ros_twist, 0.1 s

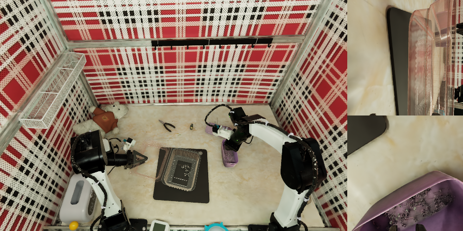R 361 -162 89, 12 19 -97, 85 -53 1, 17. L 295 261 49, 21 -90 -39, -9 -41 91, 48. Camera -148 64 899, 66 5 -75, 5 -100 -3

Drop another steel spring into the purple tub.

right_twist: {linear: {x: -0.062, y: 0.128, z: -0.013}, angular: {x: -0.06, y: 0.01, z: 0.72}}
right_gripper: {position: 0.017}
left_twist: {linear: {x: 0.000, y: 0.000, z: 0.000}, angular: {x: 0.00, y: 0.00, z: 0.00}}
left_gripper: {position: 0.048}
